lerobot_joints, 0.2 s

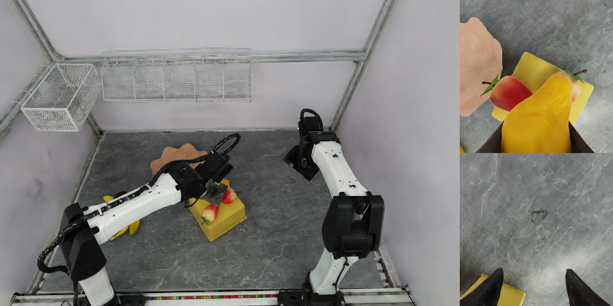R joints 0 101 90 -60 0 43, 399 -307 165, 31 0 -95, -65 -73 -21, 66. L joints -52 104 94 -55 -16 -17, 306 -9 186, 47 -16 -87, -49 -87 -11, 50. Camera -116 -58 892, 63 -1 -77, -2 -100 -1
{"right_j1.pos": 0.3, "right_j2.pos": 100.7, "right_j3.pos": 89.6, "right_j4.pos": -60.3, "right_j5.pos": 0.4, "right_j6.pos": 42.6, "right_grip.pos": 68, "left_j1.pos": -52.1, "left_j2.pos": 103.6, "left_j3.pos": 93.9, "left_j4.pos": -54.6, "left_j5.pos": -16.2, "left_j6.pos": -17.2, "left_grip.pos": 52}

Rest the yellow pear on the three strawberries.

{"right_j1.pos": 0.3, "right_j2.pos": 100.7, "right_j3.pos": 89.6, "right_j4.pos": -60.3, "right_j5.pos": 0.4, "right_j6.pos": 42.6, "right_grip.pos": 68, "left_j1.pos": -52.1, "left_j2.pos": 104.1, "left_j3.pos": 94.2, "left_j4.pos": -55.0, "left_j5.pos": -16.0, "left_j6.pos": -17.2, "left_grip.pos": 47}
